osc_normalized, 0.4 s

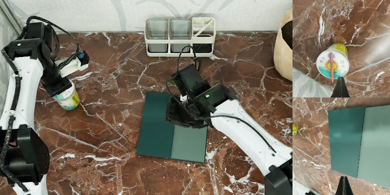R 384 16 119, 16 43 -89, -7 -89 -45, 0. L 469 349 136, 13 -1 -99, -80 -60 -10, 0. Camera 0 -3 1043, 43 10 -90, 6 -100 -8

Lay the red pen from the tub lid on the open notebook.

[0.000, -0.003, -0.006, -0.005, 0.002, -0.006, 1.00, 0.002, -0.003, -0.005, 0.000, 0.000, 0.000, 0.99]
